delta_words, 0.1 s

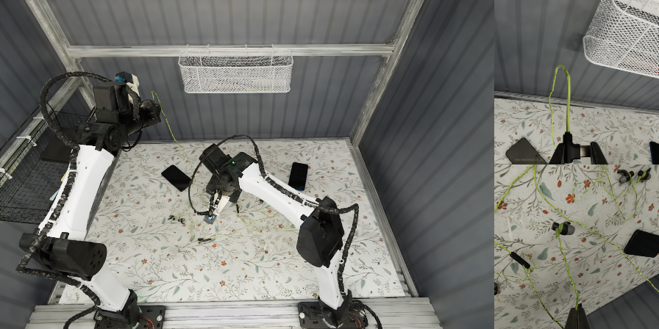R -98 704 448, -27 92 28, -88 -35 31, 1. L -287 468 607, 15 40 90, 95 -31 -2, 19. Camera 882, -1 77 64, 100 1 0

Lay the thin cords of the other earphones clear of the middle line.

R right 1 down 9 away 1 tipnear 2 ccw 1 tipright 1 close 1 L left 4 up 3 away 5 tipaway 1 ccw 1 tipleft 1 close 3
